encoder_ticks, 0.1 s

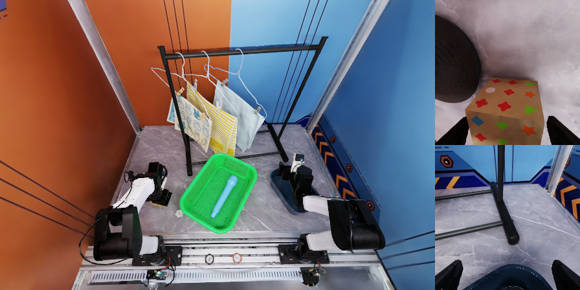R joints 1 83 21 42 9 3, 378 -323 108, 94 -14 -32, -15 -99 1, 93. L joints 3 80 44 -49 -12 14, 229 346 41, 9 20 -98, -18 -96 -21, 84. Camera -129 54 877, 64 -1 -77, -1 -100 0
2058,2990,2285,2523,2148,2079,93,2085,2957,2553,1490,1912,2213,84

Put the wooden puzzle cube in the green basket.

2058,2990,2285,2523,2148,2079,93,2088,2980,2548,1519,1912,2217,69
